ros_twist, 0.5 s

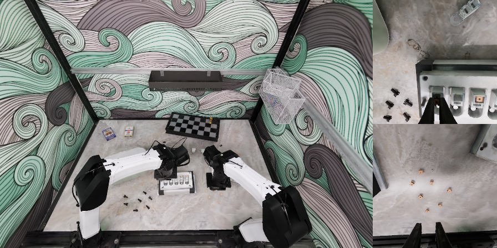R 195 -210 94, 0 0 -100, -1 -100 0, 18. L 255 30 90, 20 12 -97, 5 -99 -11, 7. Camera -123 -65 854, 69 -1 -72, 0 -100 1

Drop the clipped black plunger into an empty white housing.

right_twist: {linear: {x: 0.000, y: 0.000, z: 0.000}, angular: {x: 0.00, y: 0.00, z: 0.00}}
right_gripper: {position: 0.019}
left_twist: {linear: {x: 0.002, y: 0.002, z: -0.005}, angular: {x: 0.00, y: 0.00, z: 0.00}}
left_gripper: {position: 0.000}
